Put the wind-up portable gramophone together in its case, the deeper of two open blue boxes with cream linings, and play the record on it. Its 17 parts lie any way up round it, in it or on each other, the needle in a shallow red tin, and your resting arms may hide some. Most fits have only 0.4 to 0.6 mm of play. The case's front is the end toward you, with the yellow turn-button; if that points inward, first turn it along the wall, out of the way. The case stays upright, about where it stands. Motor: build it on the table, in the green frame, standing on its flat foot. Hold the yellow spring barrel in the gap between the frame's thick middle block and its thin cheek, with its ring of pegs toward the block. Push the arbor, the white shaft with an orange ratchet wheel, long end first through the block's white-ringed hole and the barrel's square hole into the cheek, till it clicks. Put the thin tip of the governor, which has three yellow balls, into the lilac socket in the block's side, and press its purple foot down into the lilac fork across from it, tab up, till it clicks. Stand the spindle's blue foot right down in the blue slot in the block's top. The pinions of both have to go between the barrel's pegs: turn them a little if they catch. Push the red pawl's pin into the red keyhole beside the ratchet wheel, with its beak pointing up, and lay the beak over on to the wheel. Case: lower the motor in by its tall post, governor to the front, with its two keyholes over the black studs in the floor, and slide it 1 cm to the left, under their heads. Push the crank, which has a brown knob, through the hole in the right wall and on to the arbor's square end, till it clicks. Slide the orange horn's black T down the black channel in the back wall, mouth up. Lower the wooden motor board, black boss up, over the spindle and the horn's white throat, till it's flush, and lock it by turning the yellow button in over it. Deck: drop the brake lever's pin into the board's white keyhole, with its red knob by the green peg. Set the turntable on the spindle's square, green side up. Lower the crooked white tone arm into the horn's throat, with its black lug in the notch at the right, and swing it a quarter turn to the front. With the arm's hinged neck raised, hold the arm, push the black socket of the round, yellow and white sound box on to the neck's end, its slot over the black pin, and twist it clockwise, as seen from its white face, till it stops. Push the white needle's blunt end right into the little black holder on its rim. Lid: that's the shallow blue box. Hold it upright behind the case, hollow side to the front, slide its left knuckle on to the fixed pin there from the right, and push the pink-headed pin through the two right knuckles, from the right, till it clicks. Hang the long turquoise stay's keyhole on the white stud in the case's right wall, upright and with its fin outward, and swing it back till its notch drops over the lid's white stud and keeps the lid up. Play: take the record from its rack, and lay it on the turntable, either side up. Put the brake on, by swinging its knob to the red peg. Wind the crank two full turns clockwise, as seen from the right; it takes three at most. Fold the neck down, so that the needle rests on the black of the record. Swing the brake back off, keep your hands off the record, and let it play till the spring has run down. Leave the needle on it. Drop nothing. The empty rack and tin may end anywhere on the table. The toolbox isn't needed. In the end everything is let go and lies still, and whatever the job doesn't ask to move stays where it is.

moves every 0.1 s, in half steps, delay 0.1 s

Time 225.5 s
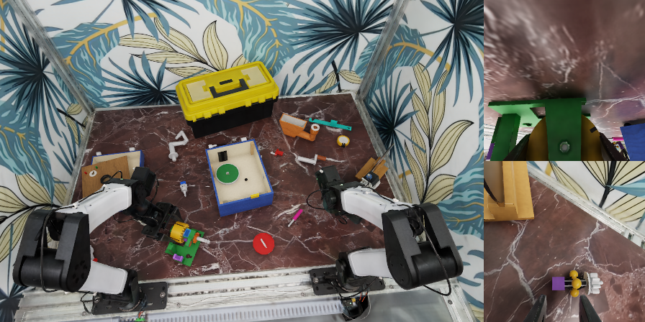C556 R595709353569567527555476420032 L448712331552584490528494596059

R509524513500496506500
R503520510498496506500
R503520510498496506500
R503520510498496506500
